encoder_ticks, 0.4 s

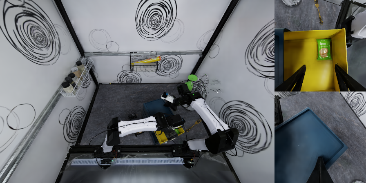R joints 11 79 75 -62 -32 -51, 283 -156 235, 24 58 -78, 93 -37 1, 0. L joints -80 111 106 -59 -2 -7, 95 -157 204, 12 -43 -89, -95 -32 3, 74. Camera -129 73 893, 65 -1 -76, -1 -100 0
2176,2941,2896,1347,1688,1473,0,1139,3311,3258,1373,2025,1963,74

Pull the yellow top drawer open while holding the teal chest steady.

2180,2952,2896,1325,1699,1472,0,1131,3312,3254,1377,2021,1956,81
